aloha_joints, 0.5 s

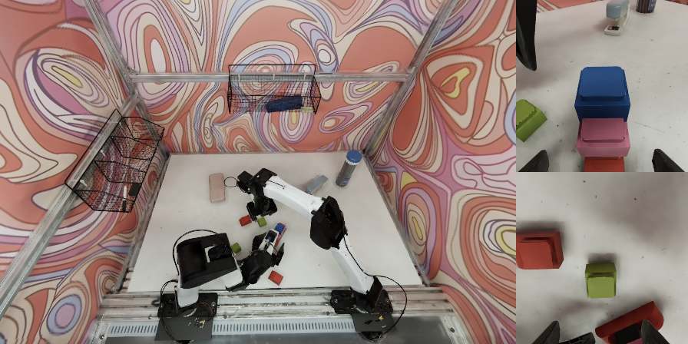R joints 49 137 127 -82 1 27, 305 38 75, -1 -2 -100, 37 -93 2, 63. L joints -70 108 21 61 -36 -13, 217 -6 37, 80 -48 -35, -53 -85 -3, 79. Camera -116 59 876, 64 -1 -77, -2 -100 0
[-1.219, 1.878, 0.370, 1.070, -0.626, -0.235, 0.85, 0.854, 2.388, 2.221, -1.425, 0.015, 0.463, 0.68]

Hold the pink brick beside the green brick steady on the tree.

[-1.210, 1.882, 0.387, 1.092, -0.618, -0.224, 0.86, 0.846, 2.402, 2.195, -1.368, 0.007, 0.411, 0.68]
